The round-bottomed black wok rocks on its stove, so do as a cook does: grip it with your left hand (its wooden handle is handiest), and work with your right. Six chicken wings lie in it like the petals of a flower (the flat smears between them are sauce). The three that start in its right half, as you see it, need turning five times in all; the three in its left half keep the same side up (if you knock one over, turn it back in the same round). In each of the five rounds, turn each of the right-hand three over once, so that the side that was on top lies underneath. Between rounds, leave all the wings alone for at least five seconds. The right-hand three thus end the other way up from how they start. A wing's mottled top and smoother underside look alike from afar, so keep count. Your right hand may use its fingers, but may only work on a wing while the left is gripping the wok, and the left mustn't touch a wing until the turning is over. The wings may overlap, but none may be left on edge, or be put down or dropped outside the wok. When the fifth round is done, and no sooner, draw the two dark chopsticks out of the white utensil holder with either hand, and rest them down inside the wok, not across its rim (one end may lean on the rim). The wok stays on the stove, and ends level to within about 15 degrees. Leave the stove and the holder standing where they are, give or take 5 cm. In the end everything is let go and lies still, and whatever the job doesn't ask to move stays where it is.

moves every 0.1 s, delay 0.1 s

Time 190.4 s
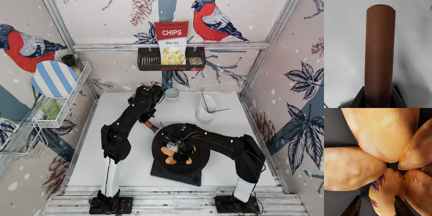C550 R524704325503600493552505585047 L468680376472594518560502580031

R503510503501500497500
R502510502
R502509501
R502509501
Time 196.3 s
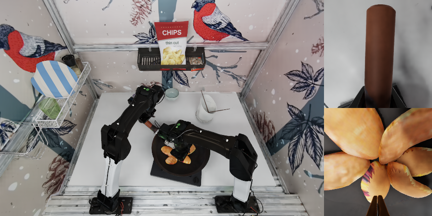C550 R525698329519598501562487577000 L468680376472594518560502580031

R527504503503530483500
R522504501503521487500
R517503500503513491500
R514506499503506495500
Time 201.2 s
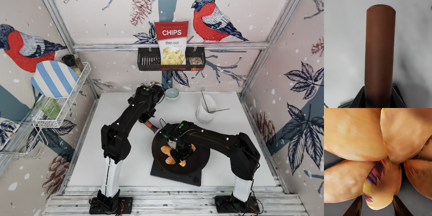C550 R521703324501599484583508555043 L468680376472594518560502580031

R500510499500497497500
R500510499500497497500
R500509499499497497500
R500509499499497497500
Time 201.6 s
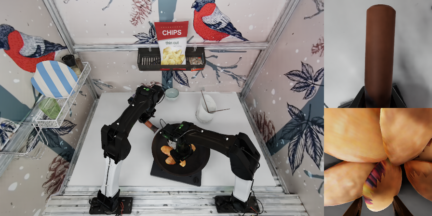C550 R521704324502599484583508555043 L468680376472594518560502580031

R500509500499497497500
R500508500499498498500
R500507500
R500507500
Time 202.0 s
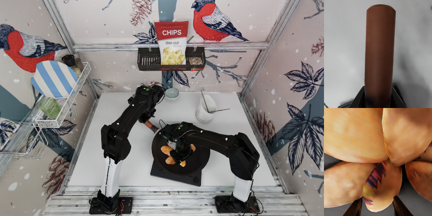C550 R521704324503599485582506556043 L468680376472594518560502580031

R500507500
R500507500
R500507500
R500507500
R500507500
R500507500
R500507500
R500500501501499496500
R500492503502498493500
R498494506507499496500
R497495510512500501500
R497499509511501504500
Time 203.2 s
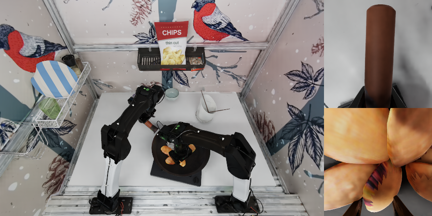C550 R521705324509599487581501559043 L468680376472594518560502580031

R498501507508502504500
R497503506506503504500
R497506504504503503500
R497505504503503503500
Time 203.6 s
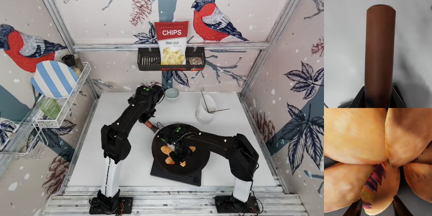C550 R522705324508599492580498560043 L468680376472594518560502580031

R497505504503503502500
R497505504502502502500
R497505504502502502500
R497505503502502502500
R497505503502502502500
R497505504502502502500
R497505503502502502500
R497505503502502502500
R497505503502502502500
R497505503502502501500
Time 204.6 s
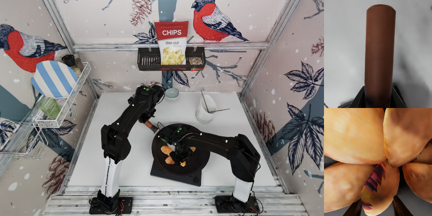C550 R522705324507600493580499559043 L468680376472594518560502580031

R497505503502502501500
R497505503502502501500
R497505503502502501494
R497505503502502501494
R496505503501502502488
R495504502501502502488
R495503502501502502488
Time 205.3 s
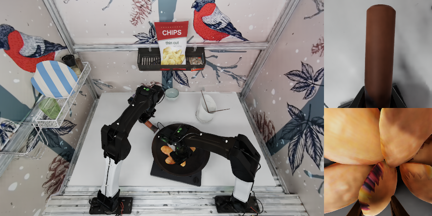C550 R522705325508600495580497560036 L468680376472594518560502580031

R496504502500502501488
R497499503500503501488
R497494503499503502488
R497489504499503502488
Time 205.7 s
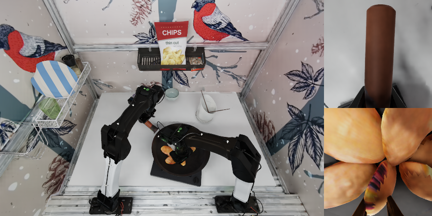C550 R522704325508600496580496560026 L468680376472594519560502580031

R497483505499503502488
R495486504499502503489
R495490503499502503491
R496494501498502503493
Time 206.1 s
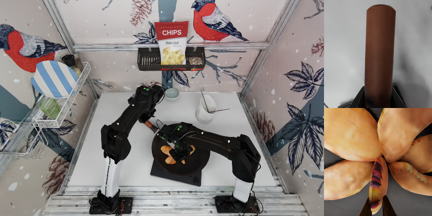C550 R521701326508600497580495560013 L468680376472594518560502580031

R497495501498502503493
R496495501498502503495
R496495500498502503495
R496496500498502503504
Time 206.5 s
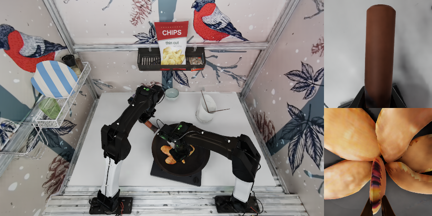C550 R522700327508600497580495559011 L468680376472594519560502580031

R496498499499501503504
R497498499
R497498500
R498498500
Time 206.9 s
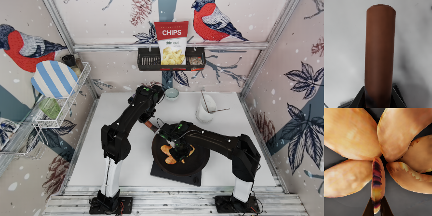C550 R521700326507600496581497559007 L468680376472594519560502580031

hold
hold
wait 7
R500497501500507506500
R500495501499514512500
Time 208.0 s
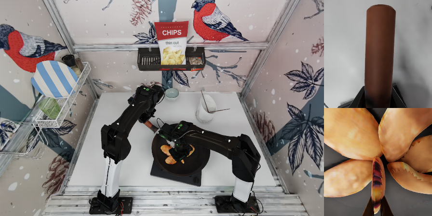C550 R521700326506600495581498558007 L468680376472594519560502580031

R500492500497521518500
R499490501496525521500
R498489501493527523500
R496491499491528524500
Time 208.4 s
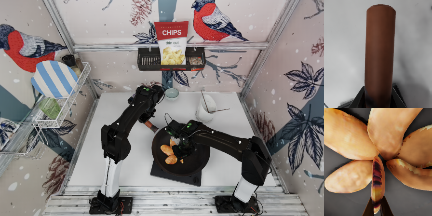C550 R521697327487599493590515541007 L468680376472594519560502580031

R495492498488529525500
R494491496487529526500
R493491495485528526500
R492492494484526526500
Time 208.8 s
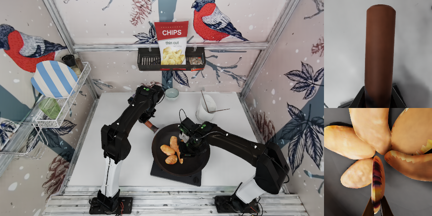C550 R521695326461592490591540509007 L468680376472594519560502580031

R491495494484523524500
R491497495484520522500
R492496498489513516500
R492495501494508511500
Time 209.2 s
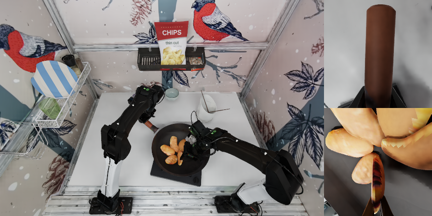C550 R521695324440579488580557480007 L468680376472594519560502580031

R494494502499503507500
R497497501500502504500
hold
hold
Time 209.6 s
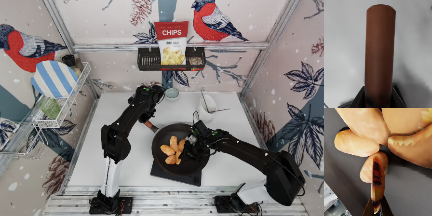C550 R519693324434575488575561475007 L468680376472594519560502580031

R502501500
hold
hold
hold
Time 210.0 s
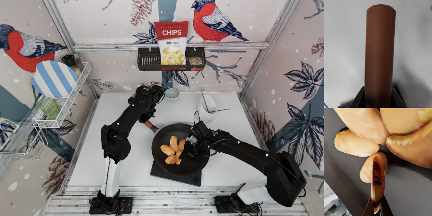C550 R519693324434574488574562474007 L468680376472594519560502580031

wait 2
R500506497
R500511494
R500513493
R499511494
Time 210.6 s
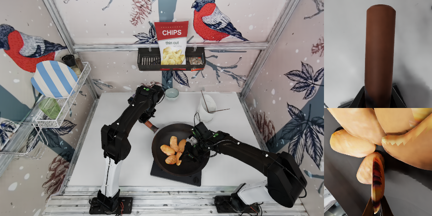C550 R520695323434574488574562473007 L468680376472594519560502580031

R496503499501500500519
R494497502501499500519
R496487507501497496522
R499478511502495492511
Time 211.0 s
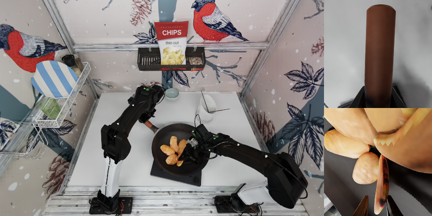C550 R520697323434574489574562473027 L468680376472594519560502580031

R501478511509487488517
R506486506516479484512
R513499502520471479506
R516504503522465476500
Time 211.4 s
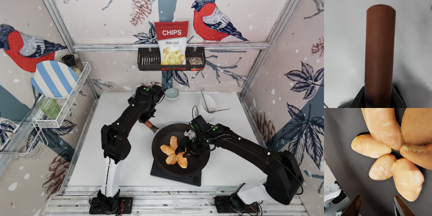C550 R518687328438578491579561489047 L468680376472594519560502580031

R519507509524460473500
R521508512524455472500
R523511513523451470500
R524512513521448469500
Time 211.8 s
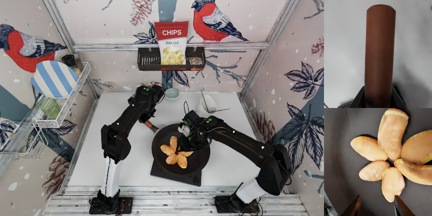C550 R521686331458591493585542531047 L468680376472594519560502580031

R525514513517445468500
R526514513515444467500
R526515513511444467500
R526515512507444467500
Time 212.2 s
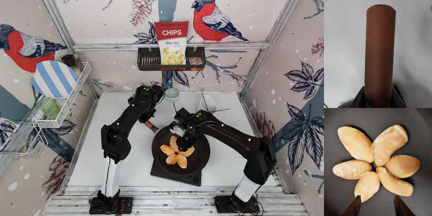C550 R525689337485599498565512575047 L468680376472594519560502580031

R524515510503446467500
R523515509500447467500
R521514505497451468500
R520513503495454470500
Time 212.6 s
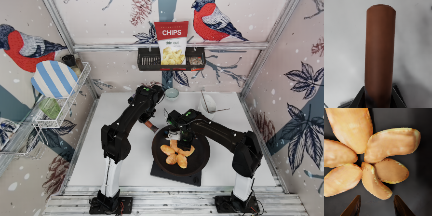C550 R528693340507600502528496596047 L468680376472594519560502580031

R517508501496468477500
R514504499497479483500
R511500498498488488500
R509500497497492490500
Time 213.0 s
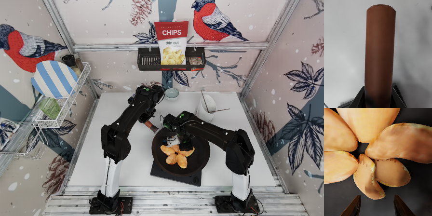C550 R532696342524597506494495600047 L468680376472594519560502580031

R507501496497495491500
R506501496497496492500
R505502496498497493500
R505501496498498495500
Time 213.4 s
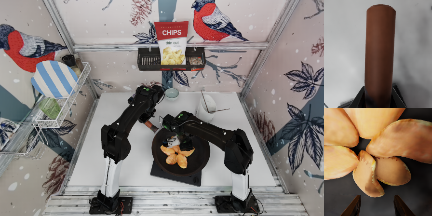C550 R533696342527596506490496599047 L468680376472594519560502580031

R504500498499499497500
hold
hold
hold
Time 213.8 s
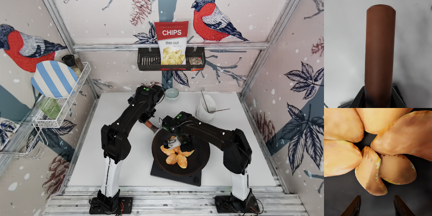C550 R534696341532595505487499599047 L468680376472594519560502580031

hold
R500501500498496500494
R500501500496491499494
R501501500493487499491
R502501500492484498494
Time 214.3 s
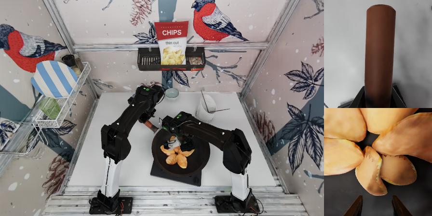C550 R534697341532595505484500599041 L468680376472594519560502580031

R503501500491482498500
R504502499490481498500
R505502499490482498500
R504502499490483498500
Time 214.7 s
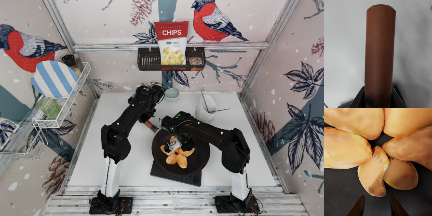C550 R534697341533594504468507594036 L468680376472594519560502580031

R505503500492488499500
R505504500495493500500
R507510500496497500500
R508516500
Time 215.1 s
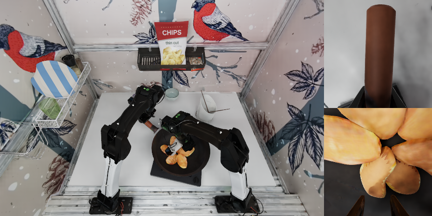C550 R535697342534594503454514588036 L468680376472594519560502580031

R508519500
R507518501
R505515502
R504513502
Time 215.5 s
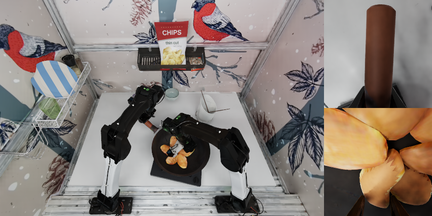C550 R537701341536593502453517587036 L468680376472594519560502580031

R503510502
R503508502
R502508502500502502500
R502507502500502502500
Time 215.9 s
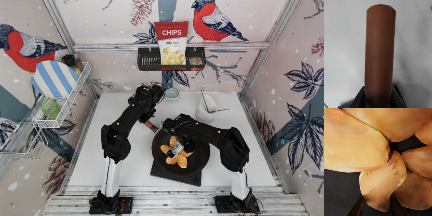C550 R537702341536593501452517586036 L468680376472594519560502580031

R502507502500502502500
R502507502501502502500
R502507502501502502500
R502506502
R501506502
R501506502
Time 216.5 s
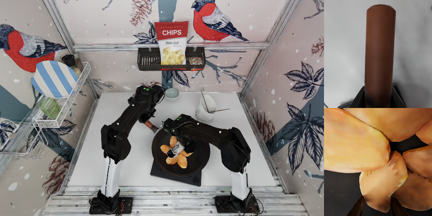C550 R537703341535594502452516587036 L468680376472594519560502580031

R501506502
R501506502
R501506502
R501506502
R501506503
R501506503
R501506502
R501505502496503498500
R501505502492505496500
R501505502492505496494
R501505502495504497494
R501504502498502499488
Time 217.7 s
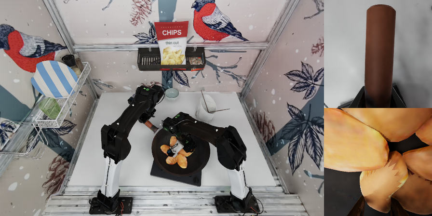C550 R537703341537593495455523586035 L468680376472594519560502580031

R501504502499502499488
R501505502499502499488
R502505503499502499488
R501505502499502499494
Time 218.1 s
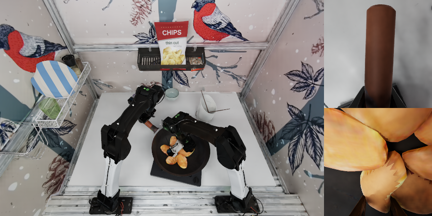C550 R537703341537593495455523586032 L468680376472594519560502580031

R501505502500502499494
R501505502500501499494
R501505502500501499504
R501504502
R501502502
R499497502
R497492501
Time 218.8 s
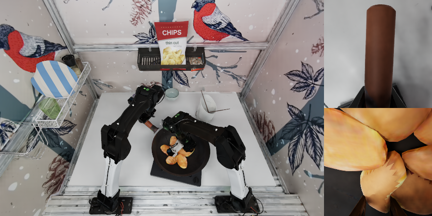C550 R537703341537593493456524586031 L468680376472594519560502580031

R495485501
R493478500
R495480498
R499483494500500499504
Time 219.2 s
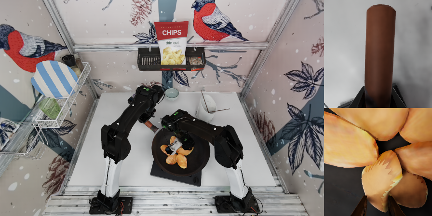C550 R535701343537593493456524587028 L468680376472594519560502580031

R503488492499500498504
R504489492
R503489493499500498504
R503489493
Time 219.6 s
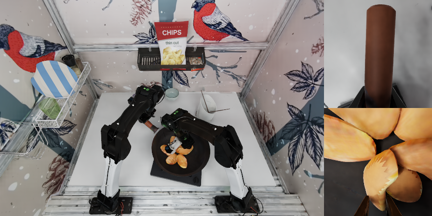C550 R535700343536593494457522587023 L468680376472594519560502580031

R502490493499500498504
R501492495
R501494495500499499504
R502495496
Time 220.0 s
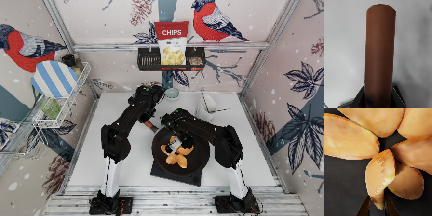C550 R535698343537593493458523587019 L468680376472594519560502580031

R503496497
R503496498
R503496498
R503496498
R503496498
R503497497
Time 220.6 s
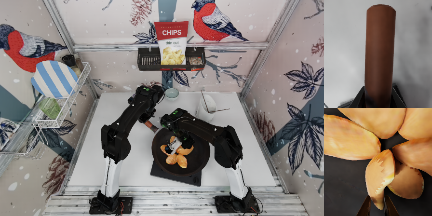C550 R535698342538592494457523587018 L468680376472594519560502580031

R503498497
R503499497
R503501497498500499504
R503501497
